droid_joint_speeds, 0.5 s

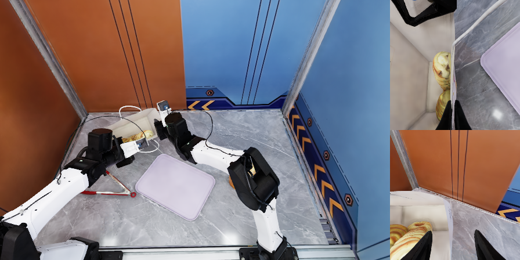R joints 43 115 85 17 14 2, 471 73 239, 86 46 -23, 48 -88 2, 55. L joints -15 71 49 -13 7 59, 363 185 197, 75 -32 -57, -66 -35 -67, 2. Camera -141 -59 863, 66 0 -75, -2 -100 -1

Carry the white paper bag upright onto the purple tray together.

[0.00, 0.00, 0.01, -0.02, 0.01, 0.00, 0.95, 0.00, 0.00, 0.00, 0.00, -0.01, -0.01, 1.00]
